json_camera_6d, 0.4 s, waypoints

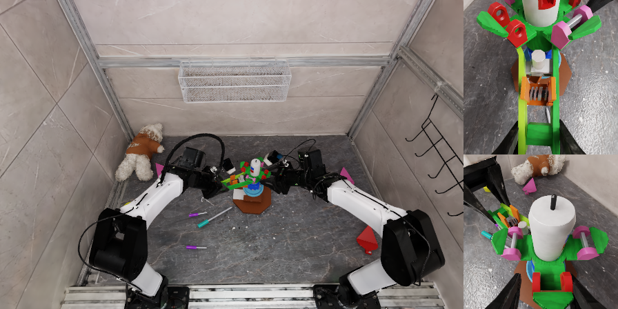R 127 83 850, -77 4 64, 45 -68 58, 49. L -31 116 862, 66 25 71, 37 71 -59, 35. Camera 897, 0 -64 -77
{"right": {"position": [0.127, 0.083, 0.850], "rotation": [-0.459, -0.731, -0.505, 0.451, -0.681, 0.577], "gripper": 0.049}, "left": {"position": [-0.031, 0.116, 0.862], "rotation": [0.656, -0.653, -0.379, 0.368, 0.715, -0.595], "gripper": 0.035}}

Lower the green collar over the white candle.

{"right": {"position": [0.127, 0.076, 0.851], "rotation": [-0.447, -0.732, -0.515, 0.467, -0.682, 0.563], "gripper": 0.049}, "left": {"position": [-0.031, 0.116, 0.862], "rotation": [0.656, -0.653, -0.379, 0.368, 0.714, -0.595], "gripper": 0.022}}
